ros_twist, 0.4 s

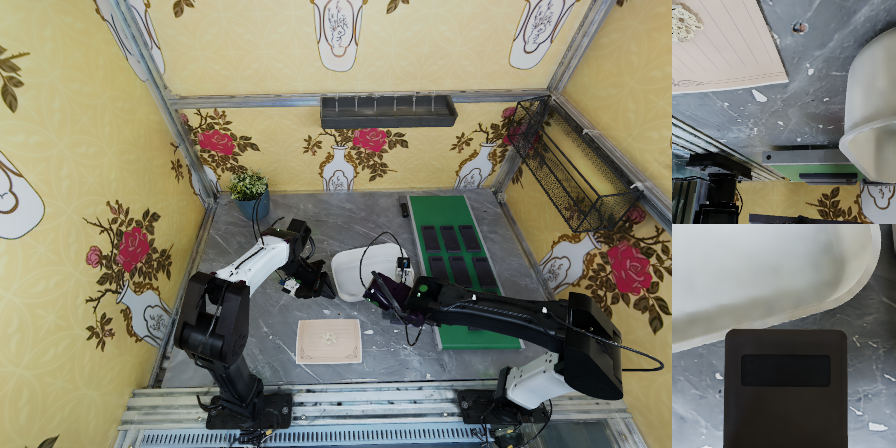R 226 -75 125, 51 -7 -86, -9 -100 3, 47. L 252 106 127, -20 -61 -77, 96 -27 -3, 3. Camera -119 85 871, 64 0 -77, -2 -100 -2

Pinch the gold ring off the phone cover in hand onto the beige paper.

right_twist: {linear: {x: 0.010, y: -0.100, z: -0.006}, angular: {x: -0.01, y: 0.00, z: 0.02}}
right_gripper: {position: 0.003}
left_twist: {linear: {x: -0.073, y: 0.048, z: -0.069}, angular: {x: 0.21, y: -0.06, z: 0.00}}
left_gripper: {position: 0.000}
